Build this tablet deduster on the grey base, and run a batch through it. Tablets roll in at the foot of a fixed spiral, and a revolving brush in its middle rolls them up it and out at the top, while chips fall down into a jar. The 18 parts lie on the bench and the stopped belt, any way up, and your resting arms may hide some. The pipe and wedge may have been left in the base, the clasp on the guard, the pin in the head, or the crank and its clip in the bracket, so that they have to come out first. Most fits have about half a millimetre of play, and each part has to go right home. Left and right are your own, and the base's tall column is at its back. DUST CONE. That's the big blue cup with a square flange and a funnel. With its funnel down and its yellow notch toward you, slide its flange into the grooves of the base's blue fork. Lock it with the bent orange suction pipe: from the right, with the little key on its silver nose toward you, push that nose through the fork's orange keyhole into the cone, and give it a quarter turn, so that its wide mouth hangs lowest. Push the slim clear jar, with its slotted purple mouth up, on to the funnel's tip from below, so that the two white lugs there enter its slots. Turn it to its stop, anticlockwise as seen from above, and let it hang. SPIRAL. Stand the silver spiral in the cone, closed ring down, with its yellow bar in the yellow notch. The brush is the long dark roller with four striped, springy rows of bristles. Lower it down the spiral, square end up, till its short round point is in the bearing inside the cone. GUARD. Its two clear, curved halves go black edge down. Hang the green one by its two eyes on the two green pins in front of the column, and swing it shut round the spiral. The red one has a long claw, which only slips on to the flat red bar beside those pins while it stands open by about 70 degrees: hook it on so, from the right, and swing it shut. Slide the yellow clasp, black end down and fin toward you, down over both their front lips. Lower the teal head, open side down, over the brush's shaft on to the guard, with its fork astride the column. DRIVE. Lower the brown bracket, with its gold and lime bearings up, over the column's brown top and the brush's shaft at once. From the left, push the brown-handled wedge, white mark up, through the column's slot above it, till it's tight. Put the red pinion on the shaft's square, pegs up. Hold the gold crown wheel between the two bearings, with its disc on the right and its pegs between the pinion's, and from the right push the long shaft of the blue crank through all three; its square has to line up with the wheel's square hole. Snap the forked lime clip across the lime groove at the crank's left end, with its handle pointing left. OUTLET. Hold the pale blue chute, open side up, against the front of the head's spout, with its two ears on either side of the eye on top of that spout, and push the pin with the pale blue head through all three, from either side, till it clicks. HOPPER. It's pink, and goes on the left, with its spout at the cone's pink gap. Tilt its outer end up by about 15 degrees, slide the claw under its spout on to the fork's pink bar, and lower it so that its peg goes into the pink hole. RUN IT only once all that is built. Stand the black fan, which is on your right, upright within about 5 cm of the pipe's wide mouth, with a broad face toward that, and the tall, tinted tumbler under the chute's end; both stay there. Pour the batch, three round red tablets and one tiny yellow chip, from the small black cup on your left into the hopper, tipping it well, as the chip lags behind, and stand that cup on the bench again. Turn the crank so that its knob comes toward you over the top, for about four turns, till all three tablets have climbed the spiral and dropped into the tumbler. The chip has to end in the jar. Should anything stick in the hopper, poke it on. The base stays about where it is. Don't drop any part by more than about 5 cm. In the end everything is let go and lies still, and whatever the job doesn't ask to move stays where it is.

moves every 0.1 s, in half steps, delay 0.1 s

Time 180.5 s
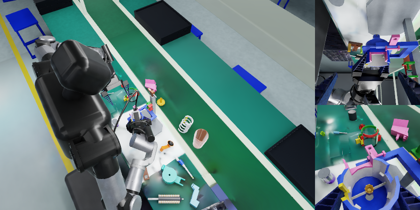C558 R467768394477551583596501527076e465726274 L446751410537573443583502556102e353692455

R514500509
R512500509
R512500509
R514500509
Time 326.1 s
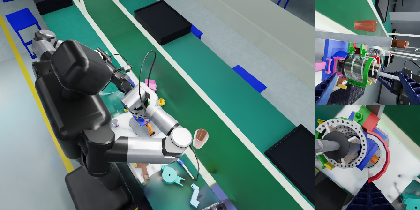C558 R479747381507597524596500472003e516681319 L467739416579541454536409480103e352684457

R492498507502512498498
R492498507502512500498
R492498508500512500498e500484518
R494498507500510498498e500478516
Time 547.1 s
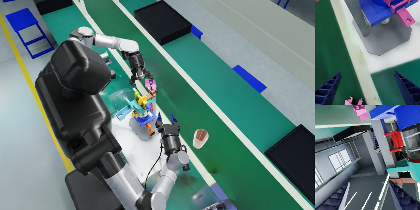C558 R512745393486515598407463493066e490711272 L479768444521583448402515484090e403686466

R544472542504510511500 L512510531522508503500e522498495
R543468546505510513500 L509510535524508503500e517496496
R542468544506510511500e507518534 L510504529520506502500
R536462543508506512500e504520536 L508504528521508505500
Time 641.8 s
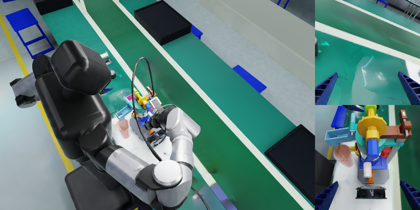C558 R492724372456570556579500562102e506647275 L417782461582536545557460428102e330706396

L525484444479508502500
L526486444479508502500
L528488437472508504500
L524490448479506504500
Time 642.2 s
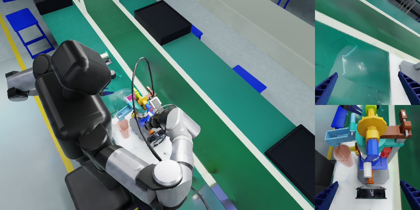C558 R492724372456570556579500562102e506647275 L423779448583545531553448433102e326697403

L524488446477506503500
L528488439470508506500
L526488448479508504500
R500500500500500500460 L526488448479508504500
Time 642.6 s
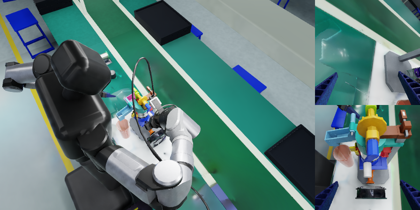C558 R492724372456570556579500562096e506647275 L427777438583553519553439441102e324692412

R500500500500500500460 L530488439471508504500
R500500500500500500460 L528486449479508502500
R500500500500500500471 L526488448479508504500
R500500500500500500483 L528488439472508506500
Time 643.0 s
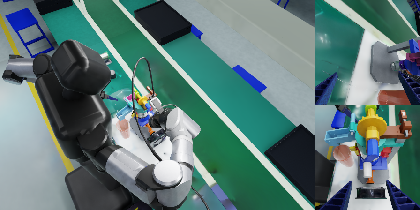C558 R492724372456570556579500562047e506647275 L431776429582557507552431449102e326690420

R500500500500500500494 L526486448479506502500
L526488448479506502500
L524490446474506505500
L525486450479508504500
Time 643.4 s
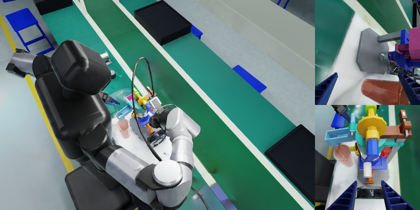C558 R492724372456570556579500562041e506647275 L437773417580560492553424461102e329689430

L515492470487504501500
L511494476490504500500
L512496474489504502500
L511494476489504502500
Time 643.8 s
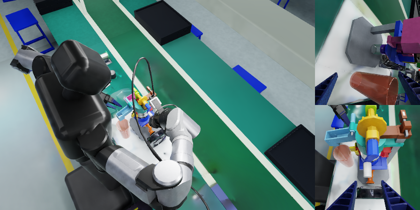C558 R492724372456570556579500562041e506647275 L440772411579560485553422466102e333690435

L511494478492502500500
L508496481494502501500
L507496485494502501500e511500515
L507496487494502501500
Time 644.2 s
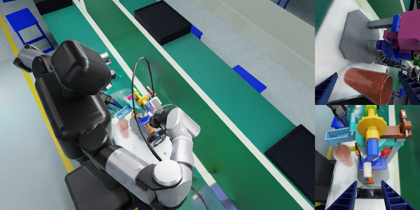C558 R492724372456570556579500562041e506647275 L441772409578559482553421469102e334690438

L505496487
L505496487496502501500
L505496487494502501500
L504496493
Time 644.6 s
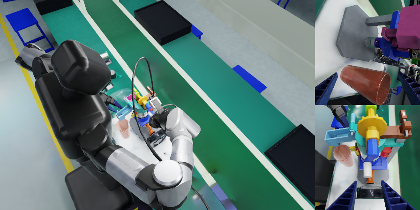C558 R492724372456570556579500562041e506647275 L442771406578559478553420471102e336690440

L501498496
hold
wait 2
R492510508
R486516515
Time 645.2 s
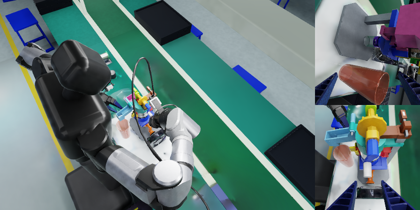C558 R491725373457570556579500561041e507647276 L442771406578559478553420472102e336690440

R483518513
R488514510
R488512508
R488510508
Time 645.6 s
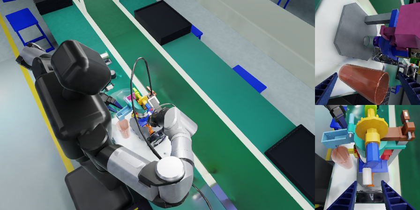C558 R489727376456570556579500561041e508648278 L442771406578559478553420472102e336690440

R490510506
R493510505
R493510505
R490508506498502500500
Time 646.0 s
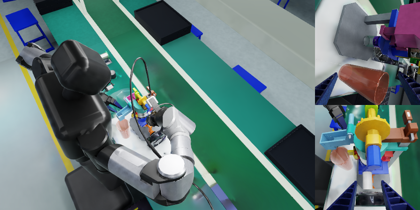C558 R488729377456570556579500561041e509648279 L442771406578559478553420472102e336690440

R493506503
R496502501500498500460
R498502500500498500460
R498502500500500500474
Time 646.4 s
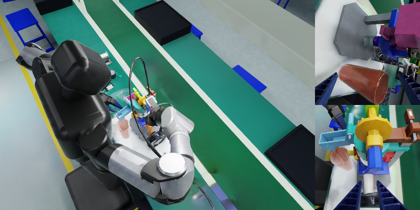C558 R488729377457571556579500561016e509648280 L442771406578559478553420472102e336690440

R498500502500500500485
R498500500500500500485
R500500500500500500485
hold
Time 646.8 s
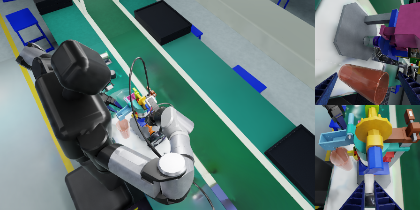C558 R487729377457571556579500561016e509648280 L442771406578559478553420472102e336690440

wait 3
R508502508
R519504514
R524500520
R526494520
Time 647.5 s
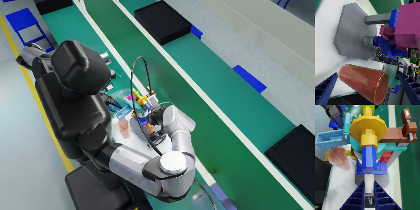C558 R490730379457571556579500561015e510649282 L442771406578559478553420472102e336690440

R523486517
R523480517
R519474514
R515470514
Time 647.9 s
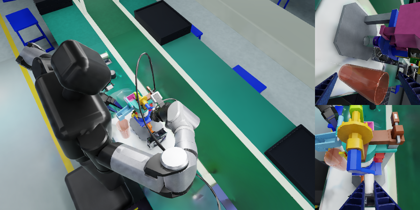C558 R494726382457571556579500561015e511648284 L442771406578559478553420472102e336690440

R508466508
R503466505
R497468497
R493468494
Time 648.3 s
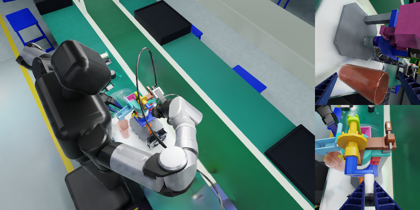C558 R495720383457571556579500561016e510646284 L442771406578559478553420472102e336690440

R486472491
R482476488
R479482483
R477488483
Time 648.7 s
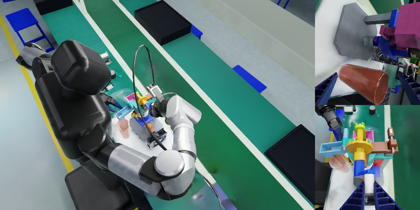C558 R492715380457571556579500561016e508644280 L442771406578559478553420472102e336690440

R475496482
R474500480
R476508480
R477514483
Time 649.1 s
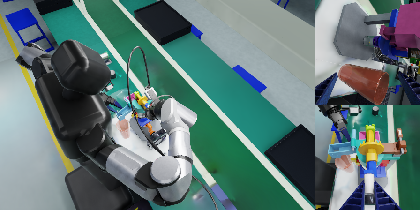C558 R487715377457571556579500561016e506644276 L442771406578559478553420472102e336690440

R481520486
R483526486
R490528492
R493530494
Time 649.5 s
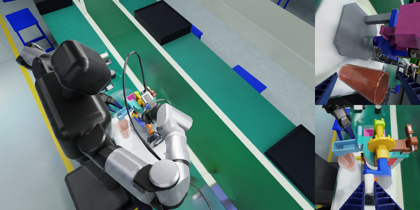C558 R483721374457571556579500561016e505645275 L442771406578559478553420472102e336690440

R500532498
R503532503
R509530506
R514526509
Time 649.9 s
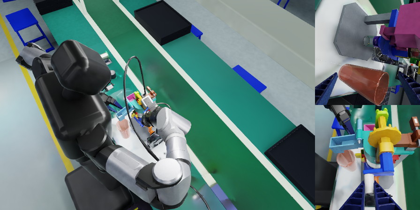C558 R484726375457571556579500561016e507647276 L442771406578559478553420472102e336690440

R518522512
R521520515
R525512518
R526506520
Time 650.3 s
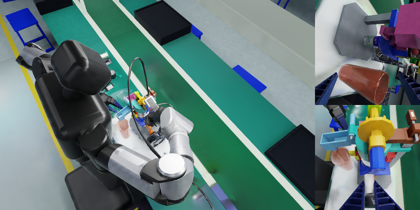C558 R488730378457571556579500561016e509648280 L442771406578559478553420472102e336690440

R525498518
R525494518
R523486517
R523480517
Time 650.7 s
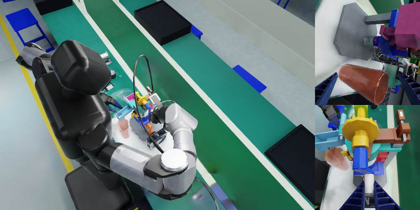C558 R493728381457571556579501561016e511648283 L442771406578559478553420472102e336690440

R519474514
R514470511
R508468508
R503466505
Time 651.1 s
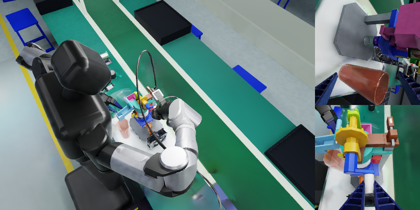C558 R495723383457571556579500561016e511647284 L442771406578559478553420472102e336690440

R497468497
R493468494
R488472491
R482476488
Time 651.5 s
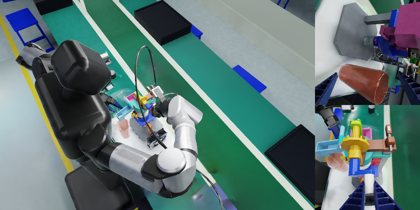C558 R493717382457571556579500561016e509645282 L442771406578559478553420472102e336690440

R479482485
R477486483
R475494482
R475500482
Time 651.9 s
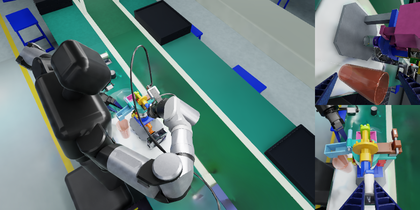C558 R488715378457571556579500561016e507644278 L442771406578559478553420472102e336690440

R475508482
R477514483
R481520484
R483526486
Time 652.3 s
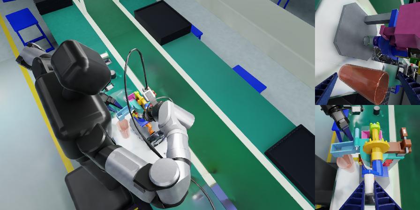C558 R485717375457571556579500561016e505644275 L442771406578559478553420472102e336690440

R490530492
R493530494
R500530498
R503532503
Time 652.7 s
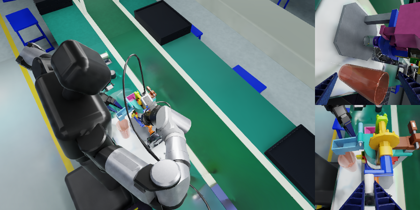C558 R483724374457571556579500561016e506646275 L442771406578559478553420472102e336690440

R509528506
R511522506
R511516506
R507510504
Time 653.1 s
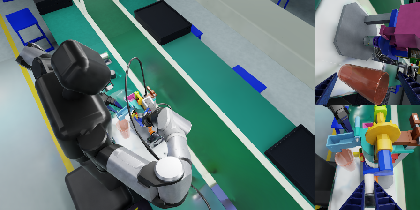C558 R485728375457571556579500561016e508647277 L442771406578559478553420472102e336690440

R505506503
R507506506
R509508506
R509508506
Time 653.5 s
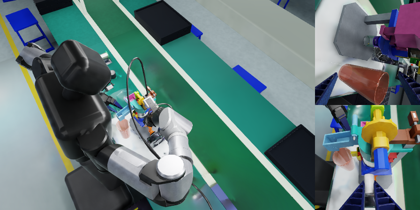C558 R486729376457571556579500561016e508648279 L442771406578559478553420472102e336690440

R509506506
R507506506
R503504503
hold
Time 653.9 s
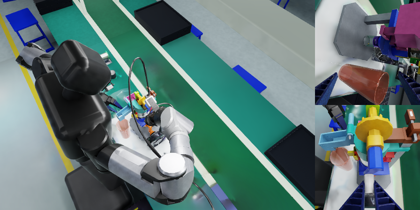C558 R487730377457571556579500561016e509648280 L442771406578559478553420472102e336690440

hold
hold
R511502506
R519502514
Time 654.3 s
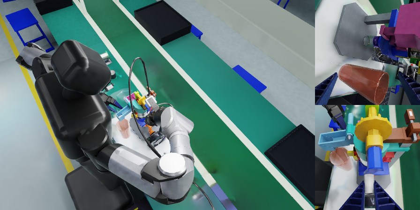C558 R488730378457571556579500561016e510649281 L442771406578559478553420472102e336690440

R525498518
R525492518
R525486518
R525480518
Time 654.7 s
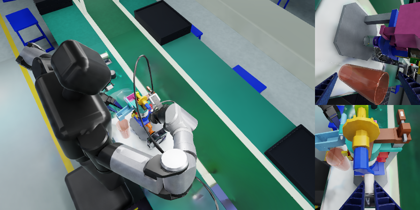C558 R493728381456571555579501561016e511649284 L442771406578559478553420472102e336690440

R521472515
R515468514
R508466508
R503464505
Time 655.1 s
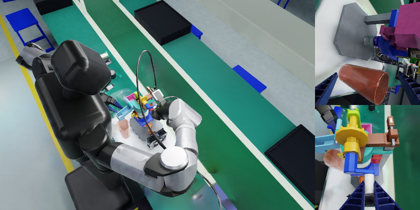C558 R495724383457571556579500561016e511647284 L442771406578559478553420472102e336690440

R498464500
R493468494
R488472491
R482474488
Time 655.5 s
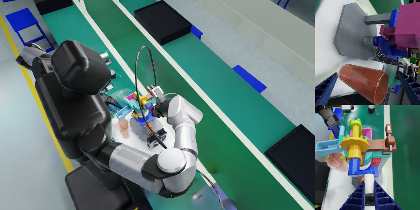C558 R494718382457571556579500561015e509645282 L442771406578559478553420472102e336690440

R477480485
R475486482
R476494480
R474500480
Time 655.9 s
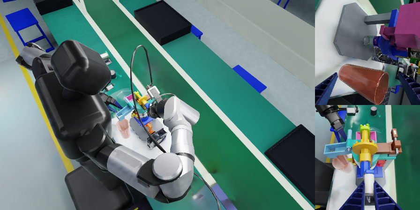C558 R488715378457571556579500561016e507644278 L442771406578559478553420472102e336690440

R476508480
R477514483
R481520486
R485524486
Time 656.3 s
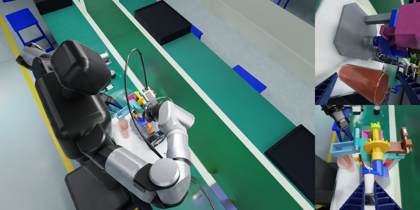C558 R484718375457571556579500561016e505645275 L442771406578559478553420472102e336690440

R490526492
R495528495
R500530498
R503530503
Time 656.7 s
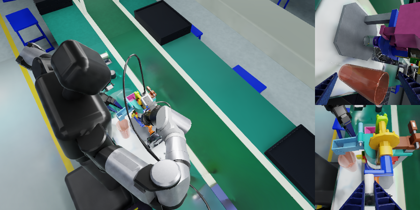C558 R483724374457571556579500561016e506646275 L442771406578559478553420472102e336690440

R508528508
R514526509
R520522513
R521518515
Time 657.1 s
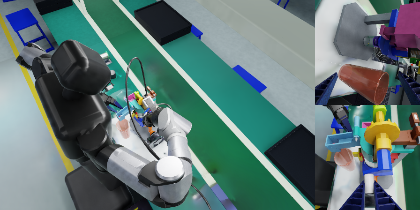C558 R486729376457571556579500561015e508648279 L442771406578559478553420472102e336690440

R523510517
R525506518
R527498518
R527492518
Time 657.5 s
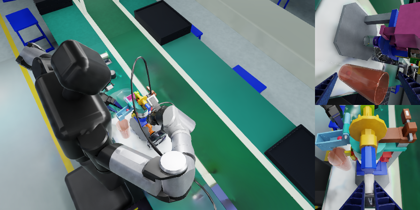C558 R490730379457571556579500561015e510649282 L442771406578559478553420472102e336690440

R525486518
R523480517
R519472514
R515468514
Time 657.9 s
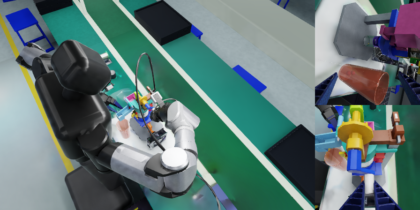C558 R494727382457571555579501561016e511648284 L442771406578559478553420472102e336690440

R508466508
R503466505
R498466500
R493466494
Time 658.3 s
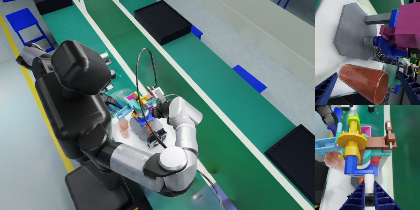C558 R495721383457571556579500561015e510646284 L442771406578559478553420472102e336690440

R486470489
R482474488
R479480485
R475486482
